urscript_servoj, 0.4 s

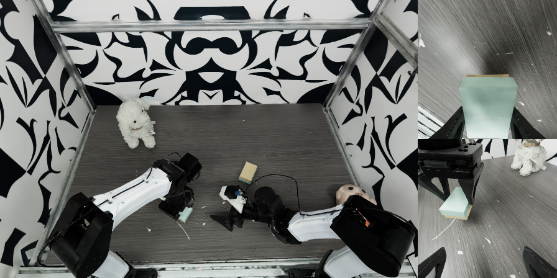R joints 46 90 21 46 -21 -7, 219 11 85, 34 87 -36, 93 -37 -1, 91. L joints -36 90 60 -59 1 -95, 210 145 70, 0 -1 -100, 85 -52 1, 50. Camera -104 56 876, 60 -1 -80, -1 -100 1
servoj([0.8058, 1.5712, 0.3743, 0.7968, -0.3593, -0.1263]) # right
rq_move(0) # right
servoj([-0.6307, 1.5629, 1.0558, -1.0228, 0.0099, -1.6656]) # left
rq_move(114) # left

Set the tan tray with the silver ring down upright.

servoj([-0.6106, 1.5524, 1.0933, -1.0002, 0.0869, -1.2928]) # left
rq_move(121) # left
